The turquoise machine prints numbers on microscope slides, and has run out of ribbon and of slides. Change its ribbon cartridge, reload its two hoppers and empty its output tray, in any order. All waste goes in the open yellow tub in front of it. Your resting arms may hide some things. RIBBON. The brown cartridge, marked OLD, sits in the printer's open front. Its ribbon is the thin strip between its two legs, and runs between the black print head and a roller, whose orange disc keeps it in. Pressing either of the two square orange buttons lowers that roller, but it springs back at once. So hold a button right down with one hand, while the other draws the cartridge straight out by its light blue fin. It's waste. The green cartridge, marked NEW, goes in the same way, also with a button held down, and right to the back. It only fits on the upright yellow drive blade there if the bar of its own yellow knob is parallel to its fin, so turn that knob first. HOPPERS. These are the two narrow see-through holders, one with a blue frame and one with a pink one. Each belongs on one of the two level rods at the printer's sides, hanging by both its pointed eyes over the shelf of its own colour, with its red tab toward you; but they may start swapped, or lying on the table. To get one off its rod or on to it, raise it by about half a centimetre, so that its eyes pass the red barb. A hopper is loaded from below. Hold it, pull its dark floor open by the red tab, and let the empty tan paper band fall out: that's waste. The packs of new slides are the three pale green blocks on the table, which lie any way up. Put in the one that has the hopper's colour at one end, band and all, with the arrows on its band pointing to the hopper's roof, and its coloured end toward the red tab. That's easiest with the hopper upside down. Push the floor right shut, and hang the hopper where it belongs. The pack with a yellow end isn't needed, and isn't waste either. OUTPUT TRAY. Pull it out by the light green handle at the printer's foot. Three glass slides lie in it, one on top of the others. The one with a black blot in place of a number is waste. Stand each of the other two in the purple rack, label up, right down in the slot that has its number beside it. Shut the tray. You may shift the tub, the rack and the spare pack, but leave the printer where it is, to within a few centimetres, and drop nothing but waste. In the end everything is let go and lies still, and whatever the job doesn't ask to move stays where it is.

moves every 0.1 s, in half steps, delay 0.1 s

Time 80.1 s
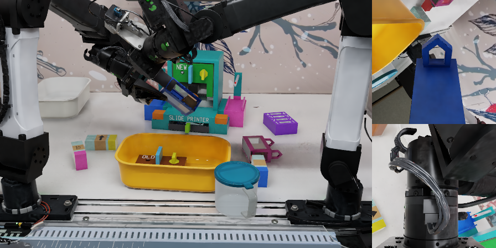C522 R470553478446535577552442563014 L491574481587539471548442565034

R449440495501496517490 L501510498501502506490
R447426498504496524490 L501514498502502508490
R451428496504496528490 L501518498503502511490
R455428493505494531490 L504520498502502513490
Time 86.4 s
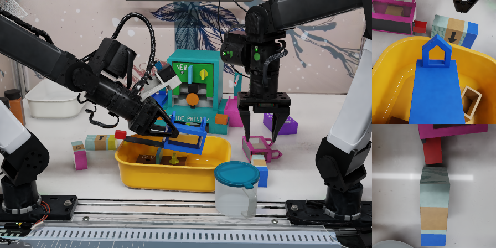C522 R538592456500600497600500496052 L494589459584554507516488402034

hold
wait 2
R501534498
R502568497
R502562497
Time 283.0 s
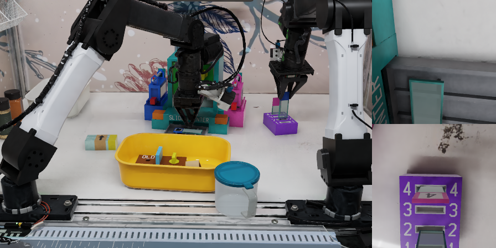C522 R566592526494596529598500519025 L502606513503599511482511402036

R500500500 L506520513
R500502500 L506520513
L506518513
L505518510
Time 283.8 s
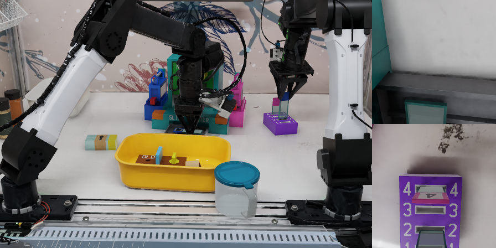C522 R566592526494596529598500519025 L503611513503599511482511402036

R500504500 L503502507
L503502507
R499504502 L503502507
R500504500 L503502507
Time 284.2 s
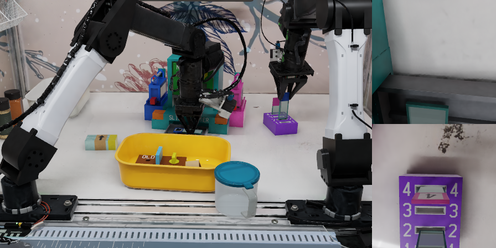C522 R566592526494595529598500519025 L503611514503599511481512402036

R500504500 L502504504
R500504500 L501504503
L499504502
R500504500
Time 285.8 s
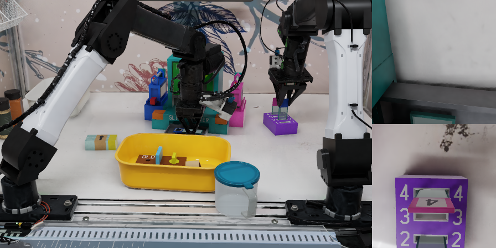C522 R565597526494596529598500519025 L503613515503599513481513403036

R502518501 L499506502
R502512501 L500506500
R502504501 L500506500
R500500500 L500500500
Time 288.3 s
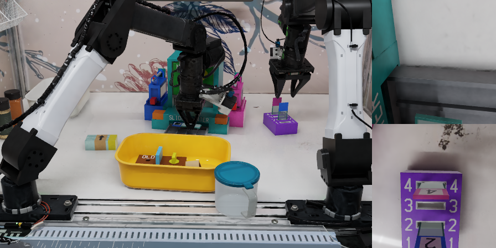C522 R566590526495596526598500519042 L502609514501599511481511403025

R499478502 L504450498506500494500
R498488503 L506450501506500494500
L508452502507500493500
R499504502 L508464502506500494500
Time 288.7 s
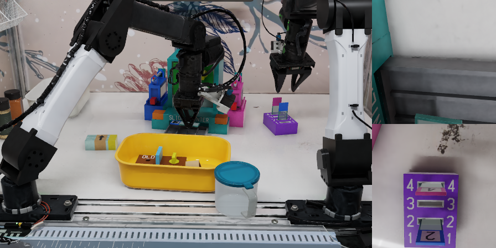C522 R566586526494595529598500519042 L502606513501599511480510402025

R499506502 L504482500
R500506500
R500506500 L501508498
R499506502 L501510498
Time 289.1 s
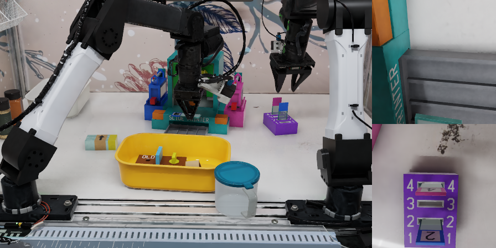C522 R566586526494595529598500519042 L502601514503599513481513403025

R500506500 L501510498
R500506500 L501510498
R500506500 L501510498
R500504500 L500510500
R500504500 L500508500
R500504500 L500508500
R500504500 L500508500
R500504500 L500508500
R500504500 L500508500
R500504500 L500508500
R500504500 L500508500
R500504500 L500508500
R500504500 L498508499
R500504500 L498506499
R500504500
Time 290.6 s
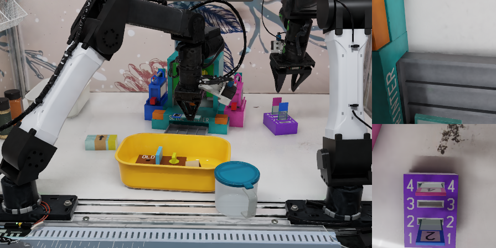C522 R566586526494595529598500519042 L503602513503599513481513403025

R500504500
R500504500 L490492463495500509500
R500504500 L484482427488500516500
L489460395488504516500
L496432380491508511500
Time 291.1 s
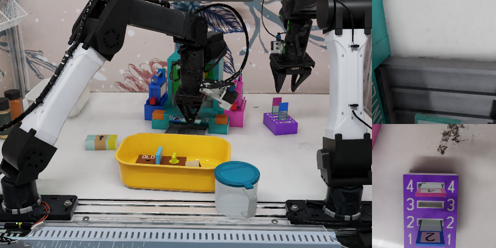C522 R566587526494595529598500519042 L503604508499600510480509403025

L500412373496510507500
L502404370498512503500
L499424363497516505500
L493448358494518510500
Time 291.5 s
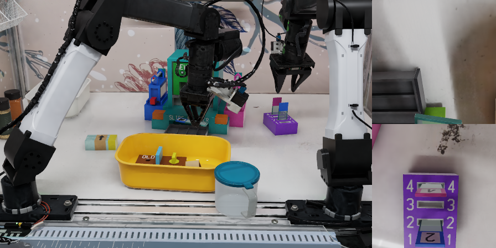C522 R566587526494595529598500519042 L506596488495600506471505404025

L497470371494520510500
L503480392496522507500
L506490422498518503500
L507494443500514500500
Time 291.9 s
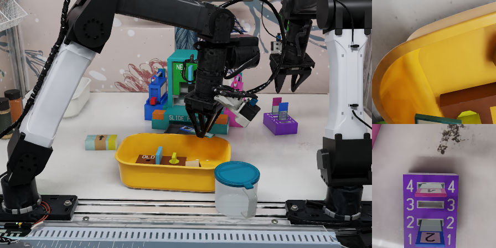C522 R566587526494595529598500519042 L508595467490599504457499410025

L502506471501506498500
L497518489
L489522498502500497500
L487518499501498498500
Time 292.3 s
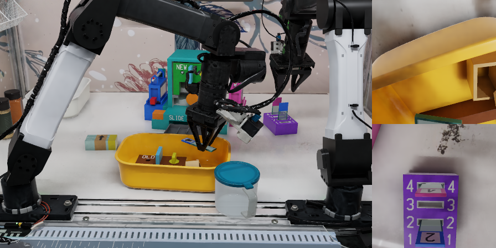C522 R566587526494595529598500519042 L508600461487599503453497412025

L493500503
L500486504501498494500
L501480506501500494500
L498480503
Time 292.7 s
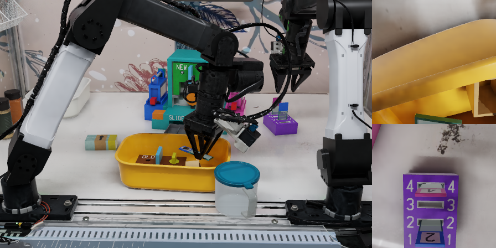C522 R566587526494595529598500519042 L507604460486599503453496412025

L496478502
L496478502
L496480502
L494482501
L496486500
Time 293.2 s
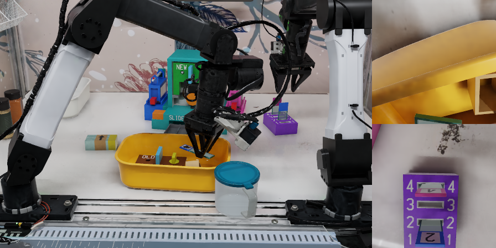C522 R566587526494595529598500519042 L508603460488599504453498412025

L494494499
L496502500
L497502501
hold
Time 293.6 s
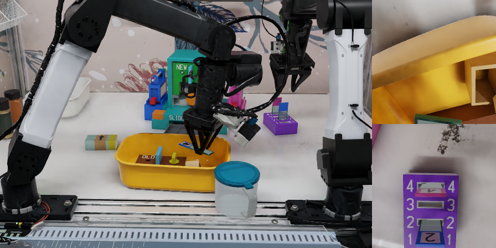C522 R566587526494595529598500519042 L507601460489599504453498412025

hold
hold
hold
L502502501500500500514
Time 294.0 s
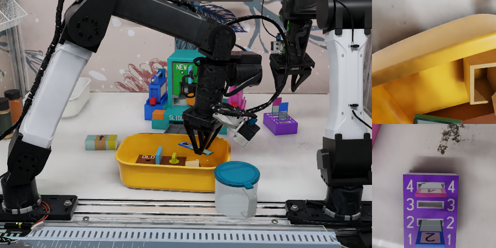C522 R566587526494595529598500519042 L507601460488599504453498412025

L502502501500500500510
L502502501500500500506
hold
hold
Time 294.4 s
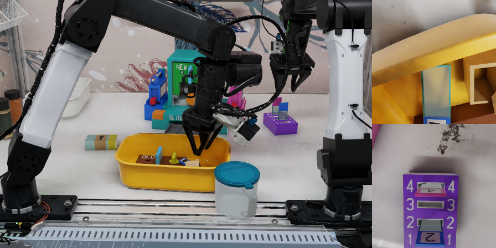C522 R566587526494595529598500519042 L507601460488599504453498412036

hold
hold
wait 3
L494474501500500500464
L488444500497498501465
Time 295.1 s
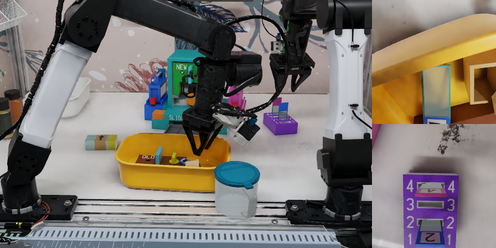C522 R566587526494595529598500519042 L507601460488599504453498412025

L499438502498500496486
L509440501498502492500
R495484490511502505500 L502460520498496487500
R488468481523502512500 L492472540498488485500
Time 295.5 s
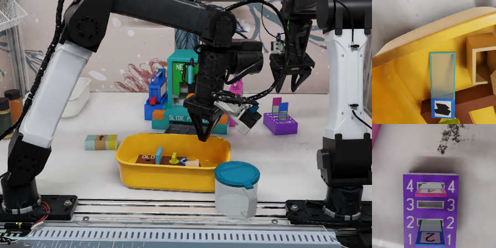C522 R566587526494595529598500519042 L508595462490599504453499412000

R486446454534502514500 L481482573500476481500
R486412442547502515500 L476490596500470477500
R489398434557502514500 L470502599500470477500
R492402429558502512500 L468510598500472477500
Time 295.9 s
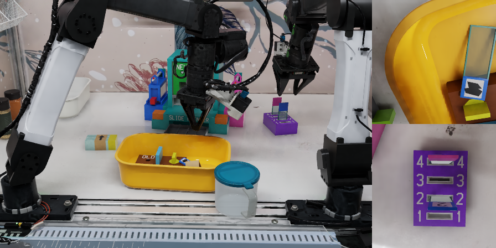C522 R565584515491592538598502518042 L503594475495600503466501406000

R495422436553500509500 L469526573497478482500
R496434446549500509500 L472538553495484485500
R496448460541500506500 L486546531496490488500
R497456467534500506500 L498548518496494491500
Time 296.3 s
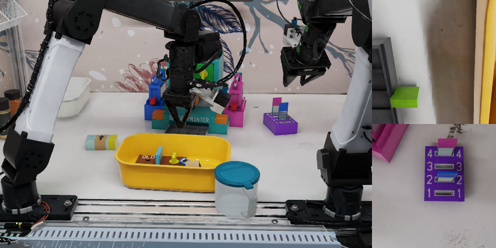C522 R565575502489580558598500518042 L495599488498600500480500402000

R497464486525500506500 L505548503497498493500
R496474500516500505500 L502554492495500497500
R495480509511500505500 L500546488494502499500
R493484507510500504500 L502534492494502499500
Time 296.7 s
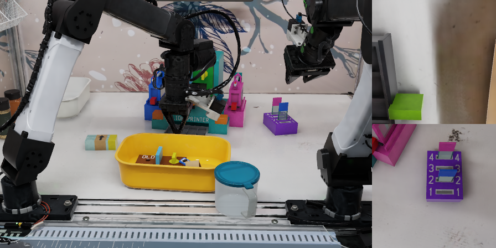C522 R565572498488575565598500518042 L493605489499600499482499402000

R495484509510500504500 L512528503498502496500
R496484507510500504500 L516534512500502493500
R497486505510500504500 L505542503497502498500
R496488502508500502500 L494546491492502502500
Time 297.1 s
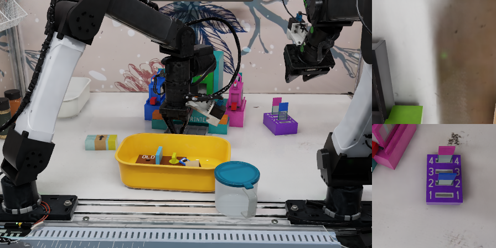C522 R565571499488574566598500518042 L494608490500600500481500402000

R497490501 L495538497491502504500
R497494501 L502528513492502502500
L508518526
L511506535
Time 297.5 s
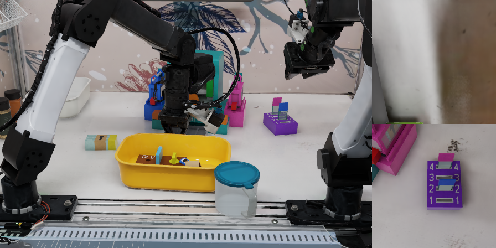C522 R565570500487572568598500518042 L493613490497600497481496402000

L512502542
L514502553
L516504559
L515504561
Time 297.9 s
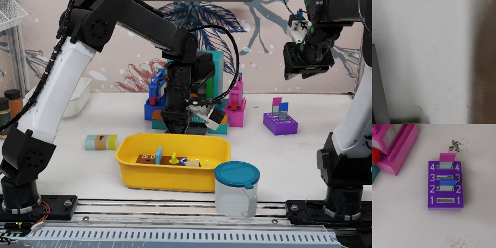C522 R564570500487572568598501518042 L494613496497600495481494402000

L514504558
L512504557500502500500
L514504558
L516504559501500498500
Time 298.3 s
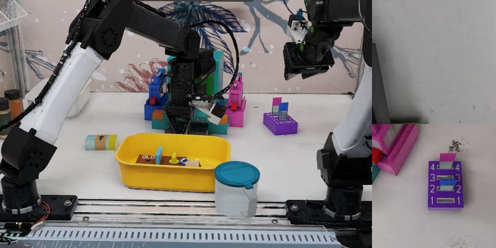C522 R564570500487572568598501518042 L495613505498600494481494402000

L513504552
L512504542
L515504540505498496500
L532510559512496488500
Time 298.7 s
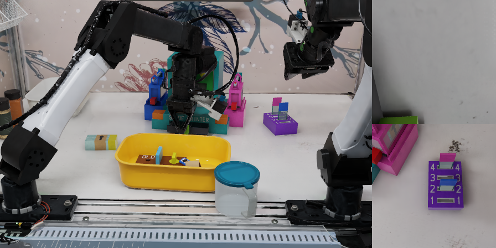C522 R564570500487572568598501518042 L495611509495599491481490402000

L536516564516496486500
L533520560516496486500
L525524551515496488500
L524524550515496488500
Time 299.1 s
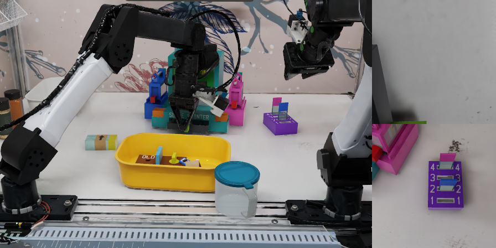C522 R564570500487572568598501518042 L497610511495599491480490402000

L524524550515496488500
L524524550515496488500
L525524548515496488500
L523524547515496488500
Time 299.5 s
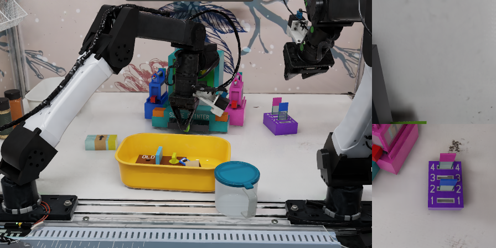C522 R564570500487572568598501518042 L498610511495600492480491402000

L514520542512496488500
L514520539511496490500
L511518535511496490500
L500500500500500500500
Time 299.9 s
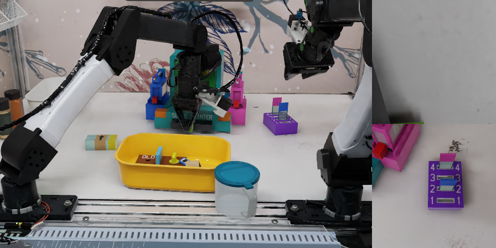C522 R564570500487572568598501518042 L499611512497600493480493402000

L500500500
L498500496
L498498496
L497498493
L495498492
L495498490
L496498488
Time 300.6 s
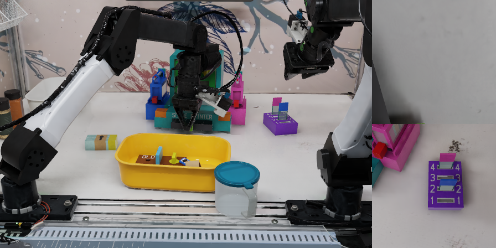C522 R564570500487572568598501518042 L499611513497600494480493402000

L494498487
L495496490
L495496490
L496494491
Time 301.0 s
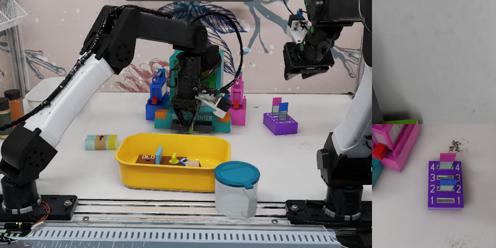C522 R564570500487572568598501518042 L499611511496600493479492402000

L496494491
L495492492
L498492496
L498490496
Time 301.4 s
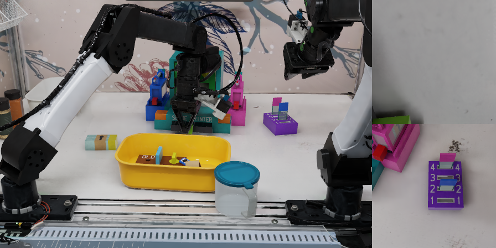C522 R564570500487572568598501518042 L499611510496600493479492403000

L496488495
L496488495
L496488495
L496488495
L494488494
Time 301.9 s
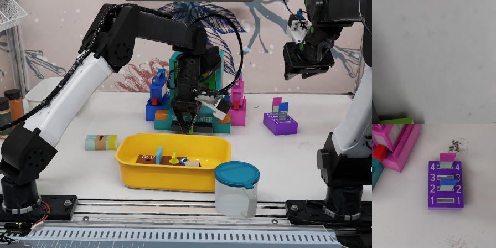C522 R564570499487572568598501518042 L499612511497600493479493403000

L494486491
L492486490
L492484490
L493484489
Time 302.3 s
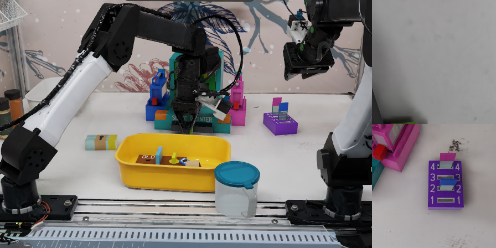C522 R564570499487572568598501518042 L499612511498600495479494402000

L494484491
L495486492
L499486494
L503490495
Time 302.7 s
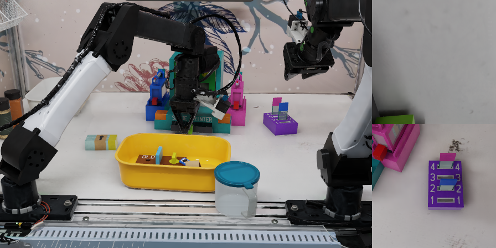C522 R564570499487572568598501518042 L498612511497600494480493402000

L508492495
L508496495
L509498496
L509498496
L508498495
L508498495
L510500492517498496500
L511500490533496492500
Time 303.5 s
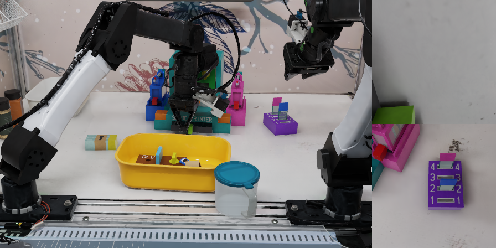C522 R564570499487572568598501518042 L497611511497600494481494402000

L512500488547492489500
L524498503557492483500
L531502519563490482500
L529506525564488483500
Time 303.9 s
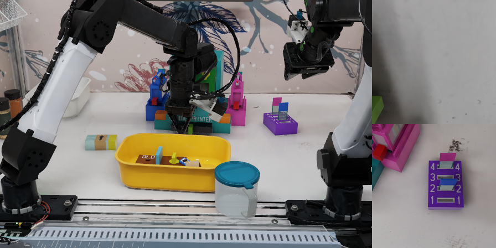C522 R564570499487572568598501518042 L496610504500599510482510402000

L524506529550488488500
L522502530534490490500
L518498539523492493500
L510500534515496495500
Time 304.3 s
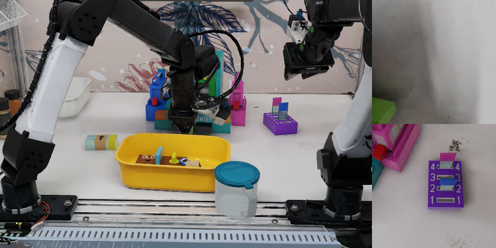C522 R564570499487572568598501518042 L499610505505595530487530406000

L503504525510496499500
L503508525507498500500
L501508529506498501500
L503508530506498501500
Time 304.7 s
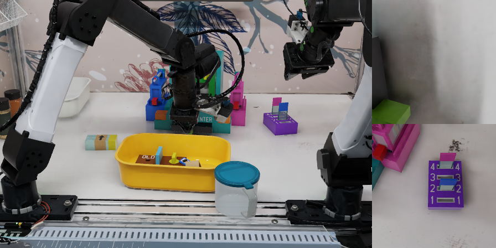C522 R564570499487572568598501518042 L500610507507594532488533406000

L503510533
L502516532
L499522525501500506500
L498528527500500507500
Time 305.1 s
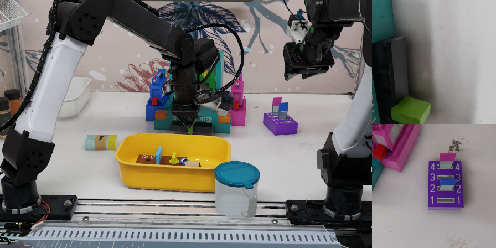C522 R564570499487572568598501518042 L501607510509593535490536407000

L497532524499502509500
L495534520499502509500
L495534520499502509500
L495534523499502509500
